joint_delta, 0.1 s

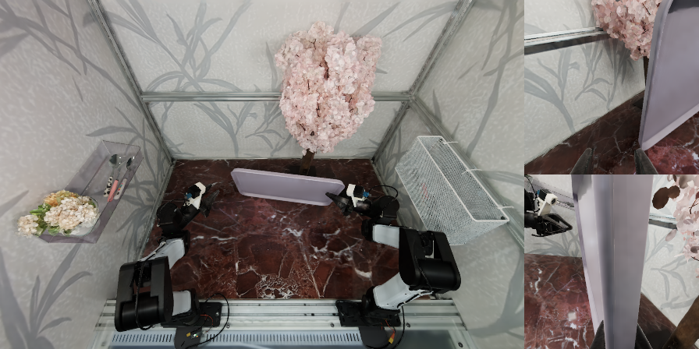R joints -6 93 34 76 -70 1, 353 -189 239, 44 90 9, 85 -44 27, 12. L joints 11 78 27 58 49 6, 364 244 241, 78 -62 6, -60 -78 -20, 33. Camera -101 56 890, 64 0 -77, 0 -100 -1

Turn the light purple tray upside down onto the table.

R515497474504530412488 L594487549324606564501
